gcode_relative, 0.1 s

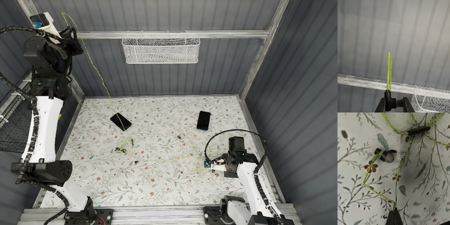R 192 -332 72, 28 -5 -96, 96 -8 28, 1. L 500 292 600, 97 -1 24, -6 -98 20, 19. Camera -121 -57 882, 64 0 -77, -2 -100 -1

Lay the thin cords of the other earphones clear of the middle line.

T1 G91 G1 X-1.0 Y-3.0 Z-4.4 A0.1 B0.2 C-0.9 S0.0
T2 G91 G1 X0.1 Y1.1 Z2.7 A0.0 B-0.4 C0.2 S14.1
